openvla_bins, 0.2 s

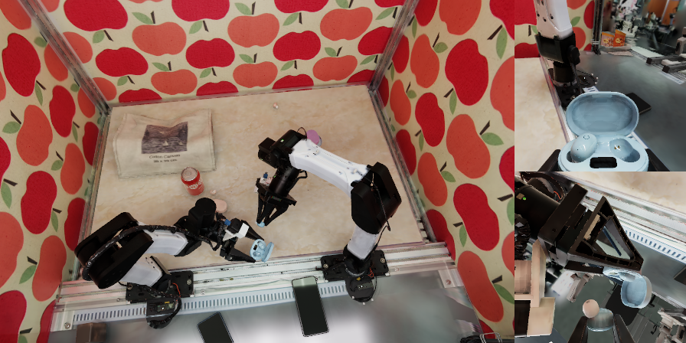R 17 133 823, -43 89 16, 83 33 44, 19. L -5 223 854, 92 39 -9, -37 75 -55, 59. Camera 977, -2 -48 -88

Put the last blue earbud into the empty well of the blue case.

130 138 126 119 143 122 41 132 126 128 126 130 129 124
